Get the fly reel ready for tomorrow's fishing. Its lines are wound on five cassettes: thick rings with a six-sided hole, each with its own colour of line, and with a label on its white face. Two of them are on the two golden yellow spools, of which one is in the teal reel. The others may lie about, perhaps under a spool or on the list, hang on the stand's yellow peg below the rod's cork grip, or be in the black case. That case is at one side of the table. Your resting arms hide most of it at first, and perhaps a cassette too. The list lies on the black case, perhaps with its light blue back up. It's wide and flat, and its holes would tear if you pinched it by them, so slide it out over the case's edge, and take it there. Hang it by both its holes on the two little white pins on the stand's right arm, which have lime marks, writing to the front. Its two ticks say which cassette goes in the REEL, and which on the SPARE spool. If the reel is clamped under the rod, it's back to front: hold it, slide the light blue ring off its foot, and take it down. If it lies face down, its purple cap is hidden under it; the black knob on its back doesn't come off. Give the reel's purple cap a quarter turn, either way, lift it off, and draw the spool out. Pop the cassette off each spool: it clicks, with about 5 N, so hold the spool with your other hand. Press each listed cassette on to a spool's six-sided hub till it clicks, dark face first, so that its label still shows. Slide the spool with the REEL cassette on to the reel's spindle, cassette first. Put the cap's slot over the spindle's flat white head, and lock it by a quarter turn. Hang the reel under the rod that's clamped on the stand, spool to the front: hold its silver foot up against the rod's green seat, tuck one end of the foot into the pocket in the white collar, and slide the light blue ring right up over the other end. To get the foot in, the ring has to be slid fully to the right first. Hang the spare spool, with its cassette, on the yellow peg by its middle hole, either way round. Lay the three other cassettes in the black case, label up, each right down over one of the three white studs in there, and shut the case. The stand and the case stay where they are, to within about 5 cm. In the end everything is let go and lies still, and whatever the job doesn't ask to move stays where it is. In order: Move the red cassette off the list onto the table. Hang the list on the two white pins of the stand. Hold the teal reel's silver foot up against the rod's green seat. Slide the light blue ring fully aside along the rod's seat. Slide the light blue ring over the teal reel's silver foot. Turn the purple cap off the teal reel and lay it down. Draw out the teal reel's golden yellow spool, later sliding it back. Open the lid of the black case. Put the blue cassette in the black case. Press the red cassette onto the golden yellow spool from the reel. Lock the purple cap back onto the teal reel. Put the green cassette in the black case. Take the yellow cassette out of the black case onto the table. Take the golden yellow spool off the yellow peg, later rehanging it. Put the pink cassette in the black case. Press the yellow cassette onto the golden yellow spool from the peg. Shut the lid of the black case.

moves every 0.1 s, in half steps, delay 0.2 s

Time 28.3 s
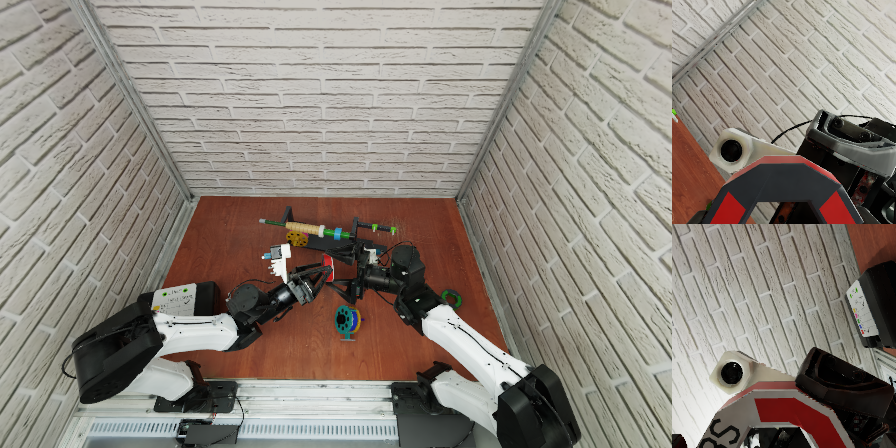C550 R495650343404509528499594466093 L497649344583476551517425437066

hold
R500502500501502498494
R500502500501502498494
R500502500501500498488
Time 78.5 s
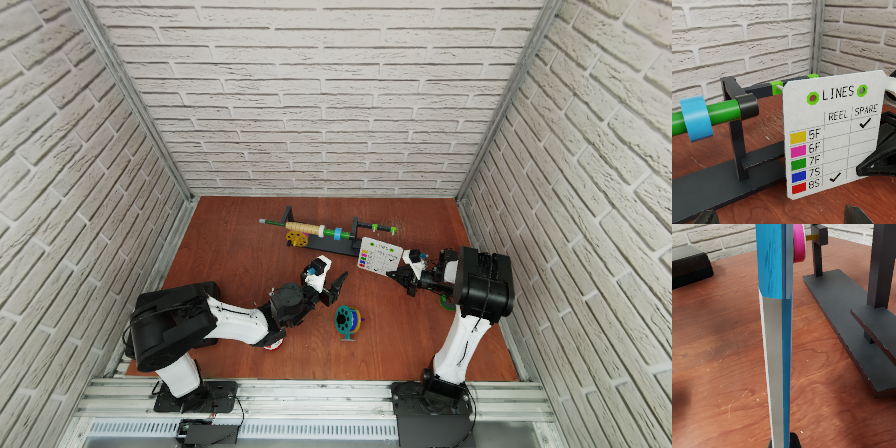C550 R542702369407518531534515593003 L502675358563507577578500437061

hold
hold
R499504502498498499500
R500506504496496500500
R504508518494494499500
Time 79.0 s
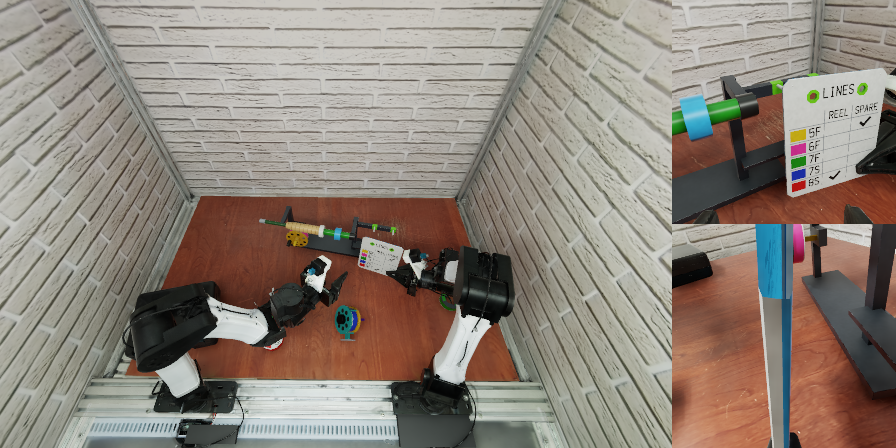C550 R543702369407518531533515593003 L502675358563507577578500437061

R506508526494490499500
R507508532494490499500
R506510526494490499500
R501508510494492499500
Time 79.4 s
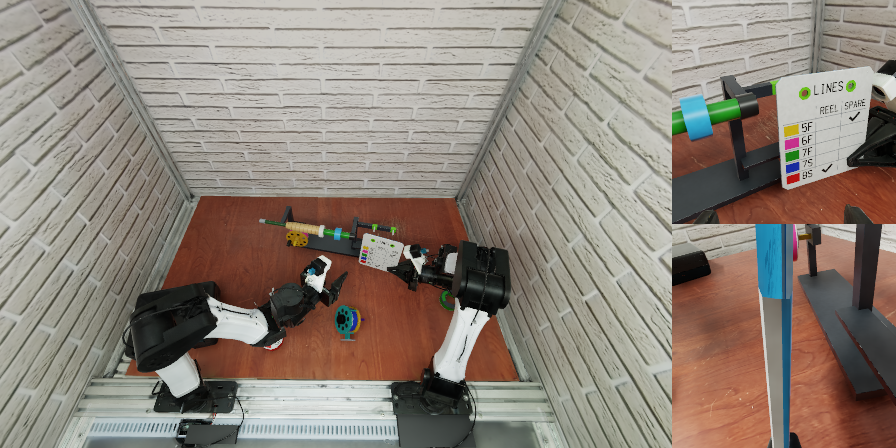C550 R544703376406518528530515594003 L502675358563507577578500437061

R499508506492494498500
R498508503492496498500
R500508509495496497500
R500510509495496497500
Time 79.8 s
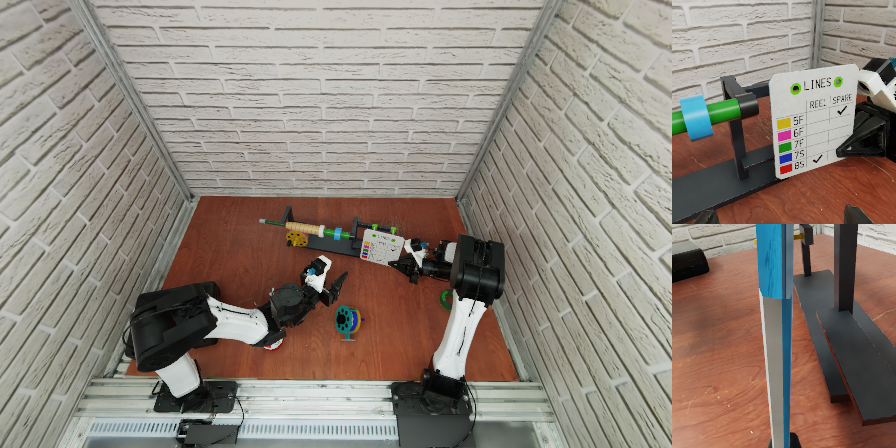C550 R546703380405518525528515595003 L502675358563507577578500437061

R500510504495496497500
R498508503495498497500
R498508503495498497500
R499508506495498497500
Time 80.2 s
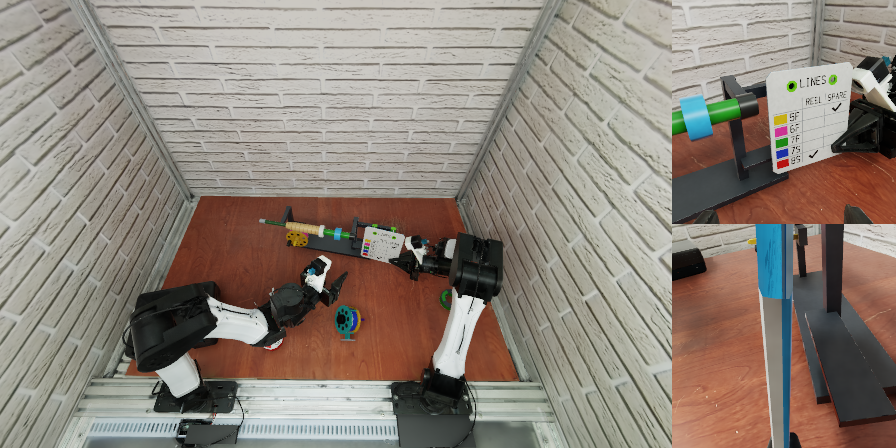C550 R546704382405518525527514595003 L502675358563507577578500437061

R499508506
R497508501493498496500
R496508495492498498500
R497508494492500498500
